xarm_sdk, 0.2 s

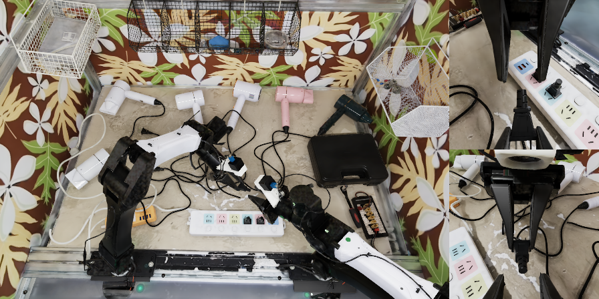R 188 -99 130, 55 72 -43, 79 -61 1, 34. L 226 -48 110, -52 -68 -52, -80 60 1, 26. Camera -119 -17 898, 52 2 -86, 2 -100 -1
right.set_servo_cartesian([188.1, -99.1, 130.1, 178.7, -64.8, 53.6])
right.set_gripper_position(306)
left.set_servo_cartesian([226.3, -48.4, 110.2, 179.1, -58.7, -126.0])
left.set_gripper_position(229)

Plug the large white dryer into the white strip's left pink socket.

right.set_servo_cartesian([192.0, -95.0, 129.0, 180.5, -64.6, 52.4])
right.set_gripper_position(317)
left.set_servo_cartesian([226.4, -48.5, 110.2, 179.1, -58.7, -126.0])
left.set_gripper_position(0)
